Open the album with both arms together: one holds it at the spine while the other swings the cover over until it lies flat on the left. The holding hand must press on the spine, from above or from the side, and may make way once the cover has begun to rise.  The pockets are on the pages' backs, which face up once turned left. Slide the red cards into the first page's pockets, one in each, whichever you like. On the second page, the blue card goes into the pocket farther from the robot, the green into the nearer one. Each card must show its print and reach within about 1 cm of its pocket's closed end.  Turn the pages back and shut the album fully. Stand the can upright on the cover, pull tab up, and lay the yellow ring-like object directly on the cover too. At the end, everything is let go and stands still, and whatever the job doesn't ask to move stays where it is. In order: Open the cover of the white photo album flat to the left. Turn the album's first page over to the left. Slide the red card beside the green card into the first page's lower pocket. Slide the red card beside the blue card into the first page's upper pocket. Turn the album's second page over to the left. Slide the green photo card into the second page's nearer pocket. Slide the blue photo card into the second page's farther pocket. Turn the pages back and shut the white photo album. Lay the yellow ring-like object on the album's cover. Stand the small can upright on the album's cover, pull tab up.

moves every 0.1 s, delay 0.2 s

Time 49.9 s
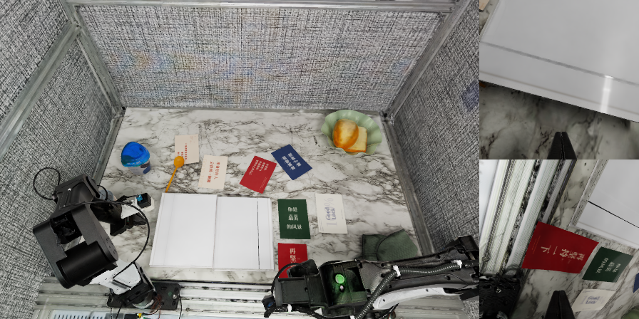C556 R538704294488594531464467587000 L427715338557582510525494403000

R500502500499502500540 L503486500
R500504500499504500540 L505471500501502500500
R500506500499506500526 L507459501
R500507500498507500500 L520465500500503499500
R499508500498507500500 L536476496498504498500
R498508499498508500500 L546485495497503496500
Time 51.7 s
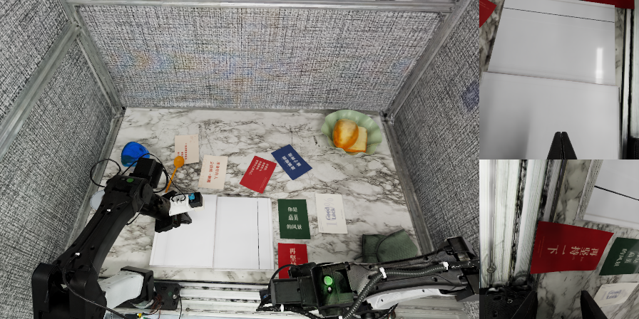C556 R540710294496595530481469593038 L466701332557582500509494401000

R497507498496507501500 L535502513503495498500
R498509498496508500500 L545504511503498498500
R497507498497507500500 L533504512502497498500
R497508498497507500500 L533505515502496498500
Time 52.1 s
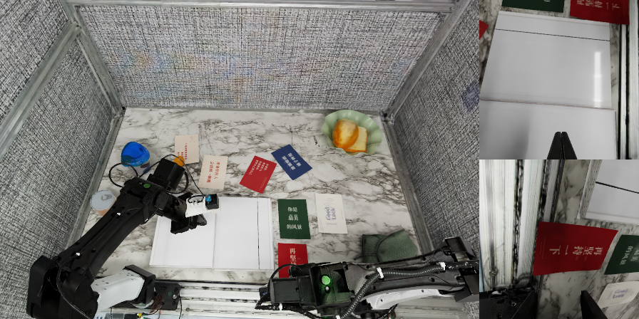C556 R540711294497596529486471595038 L477701331557582499506494400000

R497508499496507501500 L538505515503496497500
R498509499496508500500 L548505513504498497500
R498507499496507500500 L537501514505498497500
R497508498496507500500 L538500516506497496500
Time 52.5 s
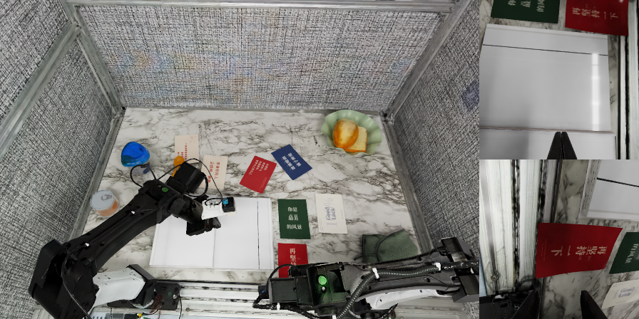C556 R540713294499596528491472595038 L487703330556583497505493400000

R498508498496507500500 L543499517506497495500
R498510498496508500500 L553500517506499495500
R498508498497506500500 L542497516506498494500
R497508498497506501500 L543497518507498493500
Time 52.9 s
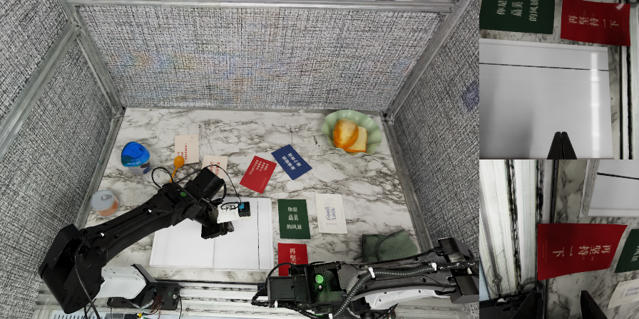C556 R541714294500596527496473596038 L496707329555584495503492400000

R497509498497506501500 L546498516507498493500
R498511498497506500500 L554503515506499494500
R498509498497505500500 L544500513505499494500
R497509499497504500500 L544498515506498493500
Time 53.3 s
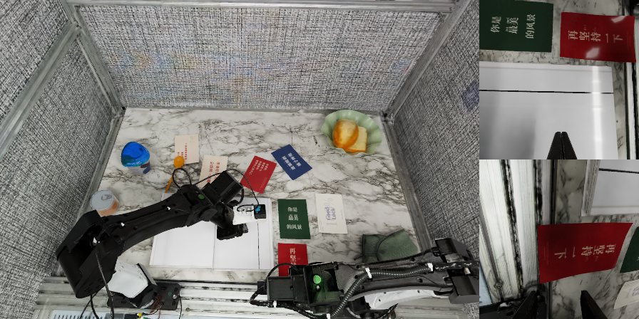C556 R541716294501596526500474596038 L507710329555584495501493400000

R496510499497503501500 L548498515506499492500
R497512499497503501500 L556502513506500493500
R497510498497502500500 L545500511505500493500
R496509498498502501500 L544500511505499493500
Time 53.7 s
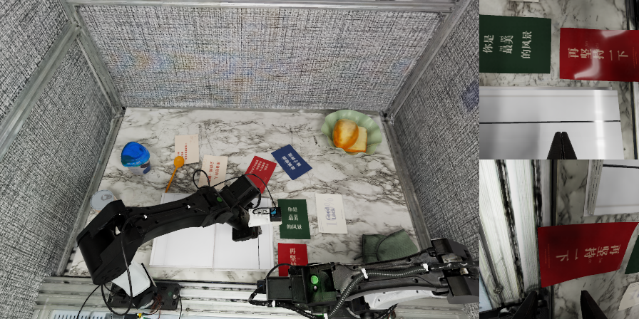C556 R541718294502597526502474597038 L517713329555584495499494400000

R496510498498502501500 L548500512505499493500
R497511499498502501500 L555503511505500493500
R497509499 L545502509504500493500
R496509499 L536506509504499493500
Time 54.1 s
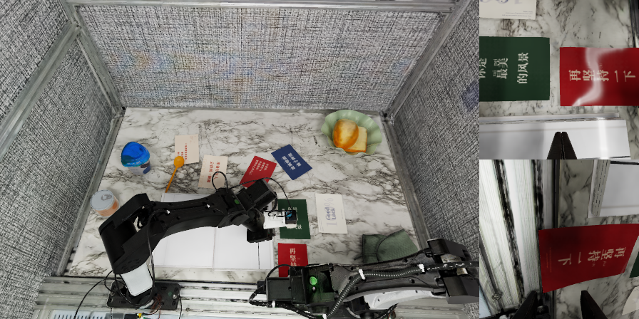C556 R541721294502597526502474597038 L530717329555583494496495400000

R496510499 L531508509504499493500
R496511499 L531511509504499493500
R496509498 L528508507504499493500
R496508498 L524505508504499493500
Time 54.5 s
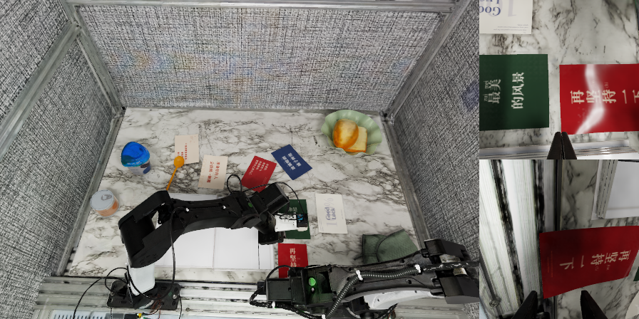C556 R541723294502597526502474597038 L535721329555583494495495400000

R496508499 L521503509504498493500
R497508499 L519504508504498493500
R497507499 L517506507503498494500
R497507499 L515507505503499494500
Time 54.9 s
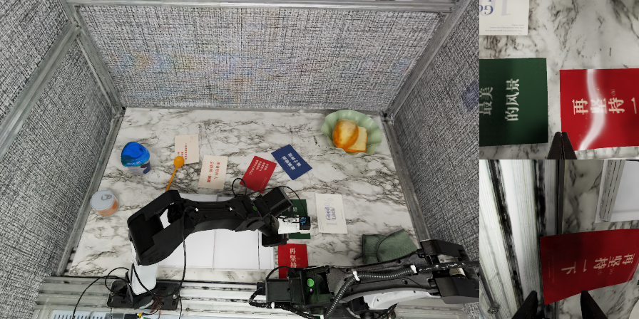C556 R541725294502597526502474597038 L538725329556583494495496400000

R498507499 L513510504503499495500
R498507499 L511512503502499496500
R498506499498502500500 L510511502502499496500
R498505498498502500500 L510508502502499496500
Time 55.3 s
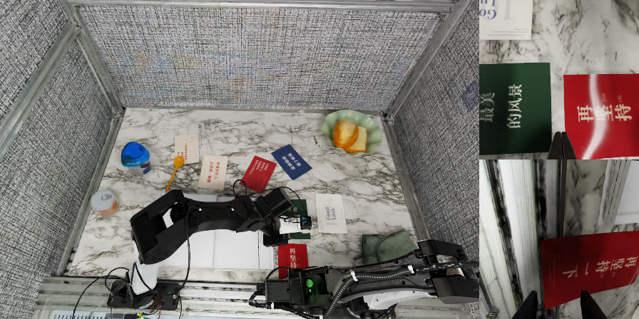C556 R541726294501597526502474597038 L539726330557582495495497400000

R498504499 L510505502502499496500
R498503499498502499500 L511503503502499496500
R498503499 L510503503502499496500
R498503499 L510504503502499496500
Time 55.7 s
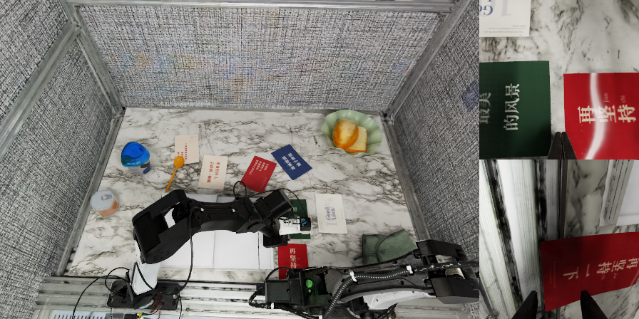C556 R541727294501597526503474597038 L539727329557582495495497400000

R497501498 L508503502502499497500
R497500499 L506501502502499497500
R497499499 L505498502
R498499500 L503498502
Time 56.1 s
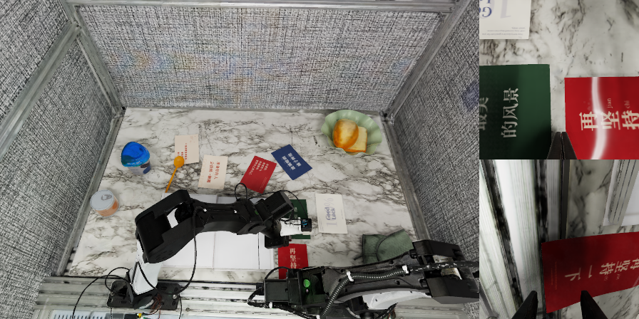C556 R541728294503597525503475597038 L540729329559581496496498400000

R498499499 L501499502
R498499500
R498499500
R498499500
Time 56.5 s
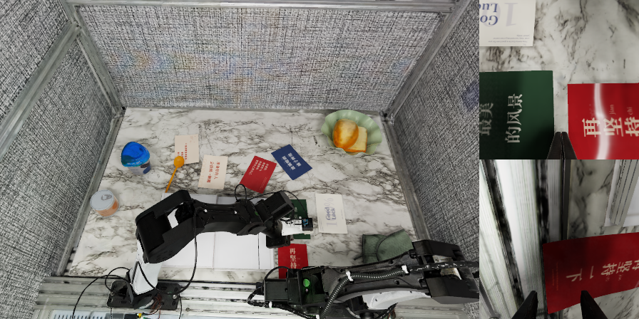C556 R541728294503597524504476597038 L542728330561580497496500400000

R498499500
hold
hold
hold
hold
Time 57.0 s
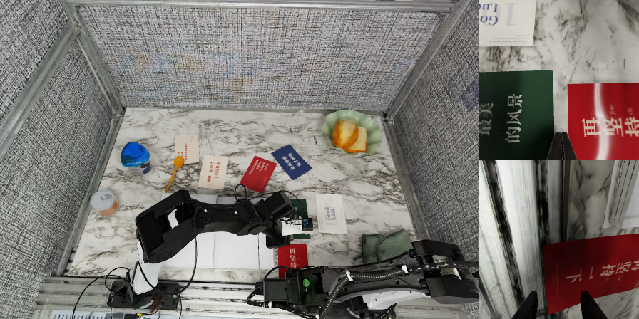C556 R540728294503597524504476597038 L542728330560580497496500400000

R501500501 L504500502
R502499503500499500500 L508500504
R502503503 L509504503
R502508503 L509505502
R502508501 L507501501
R505509501 L507499501
R507510501 L507499501
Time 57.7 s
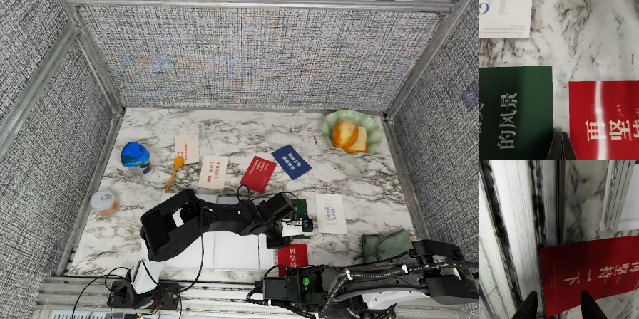C556 R539728294501597524505476597038 L542732330558581496496498400000

R508511501 L506501501
R508511501 L505504500
R508511501 L504505499
R507510501 L503506498
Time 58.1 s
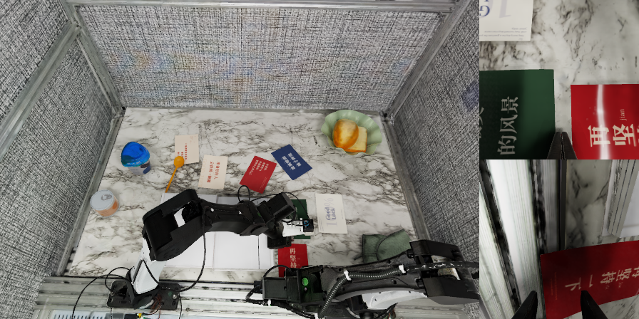C556 R539729294501597524505476597038 L543732331559580497496499400000

R508510500 L502508498
R508510500 L501510498
R508510500 L499510497
R508510500 L498510497
